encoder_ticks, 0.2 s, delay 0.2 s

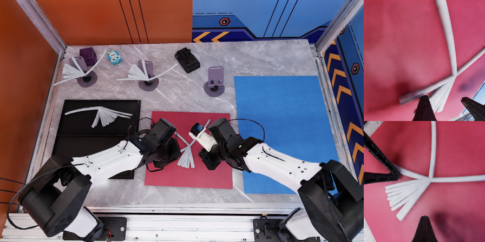R joints 38 95 46 -14 -17 -3, 244 -44 35, 14 50 -85, 74 -63 -24, 0. L joints -40 99 49 -18 13 -65, 245 46 23, 14 -42 -90, 35 -82 44, 0. Camera 18 4 863, 40 3 -92, 1 -100 -2
2484,3133,2569,1884,1859,2018,0,1598,3169,2604,1846,2195,1304,0

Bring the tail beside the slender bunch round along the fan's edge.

2443,3208,2741,1785,1826,1961,0,1597,3175,2607,1834,2184,1301,0
